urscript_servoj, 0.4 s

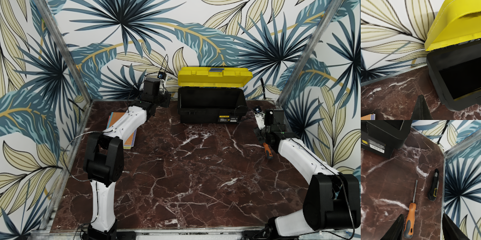R joints 0 85 58 -17 17 -27, 414 -349 165, 68 -28 -68, 15 -85 50, 53. L joints -19 119 101 -11 0 0, 581 106 219, 82 -29 -49, -33 -94 0, 0. Camera -116 48 897, 62 -2 -78, -1 -100 1
servoj([0.0084, 1.4878, 1.0077, -0.2993, 0.2996, -0.4719]) # right
rq_move(113) # right
servoj([-0.3271, 2.0717, 1.7596, -0.1872, 0.0073, -0.0046]) # left
rq_move(255) # left

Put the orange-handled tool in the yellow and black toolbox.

servoj([-0.3143, 1.6085, 0.9817, -0.4778, -0.0923, -0.2695]) # right
rq_move(115) # right
